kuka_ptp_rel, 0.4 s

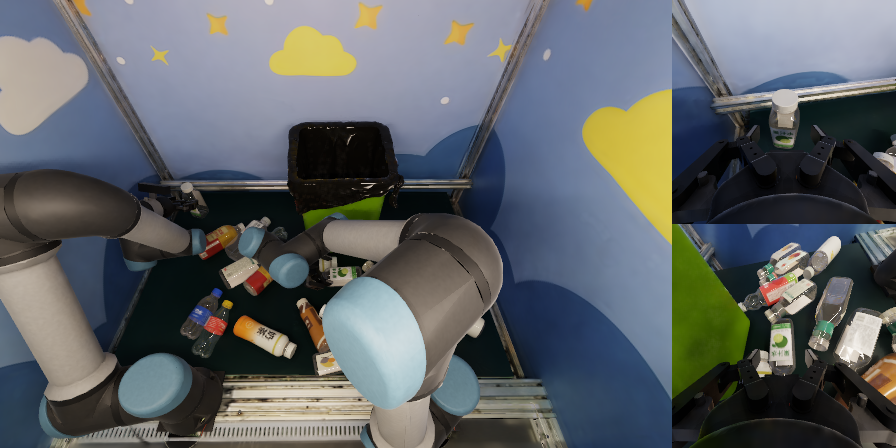R joints -140 -76 118 -112 -126 138, 332 -46 96, 17 -64 -75, -98 -4 -18, 70. L joints -169 -60 124 -207 -107 12, 609 479 116, 80 -15 -58, -18 -98 0, 80. Camera -130 -64 880, 64 -1 -77, 0 -100 1

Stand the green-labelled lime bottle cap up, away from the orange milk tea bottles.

R: PTP_REL {A1 -1.99, A2 0.99, A3 0.61, A4 -1.24, A5 0.52, A6 0.98}
R: GRIP(78.0)
L: GRIP(79.7)
